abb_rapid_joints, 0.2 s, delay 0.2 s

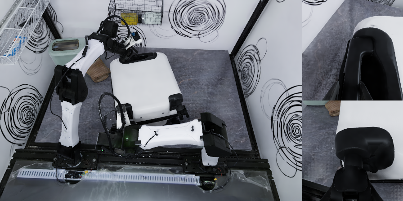R joints 90 101 79 -50 47 69, 124 74 182, 73 22 -65, 25 -97 -5, 42. L joints -16 130 124 -47 38 40, 513 48 204, 28 -73 -62, -93 -36 0, 31. Camera -176 -43 894, 51 0 -86, 3 -100 2
T_ROB_R: MoveAbsJ [89.9,101.0,79.2,-49.5,46.6,68.7], vmax, fine, tool0;
T_ROB_R: g_MoveTo 42.4;
T_ROB_L: MoveAbsJ [-16.4,130.5,123.9,-46.5,38.4,40.0], vmax, fine, tool0;
T_ROB_L: g_MoveTo 30.8;

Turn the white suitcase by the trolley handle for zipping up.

T_ROB_R: MoveAbsJ [87.8,93.5,71.0,-42.2,43.6,55.1], vmax, fine, tool0;
T_ROB_R: g_MoveTo 36.1;
T_ROB_L: MoveAbsJ [-14.3,128.7,121.6,-44.3,36.6,36.8], vmax, fine, tool0;
T_ROB_L: g_MoveTo 23.9;
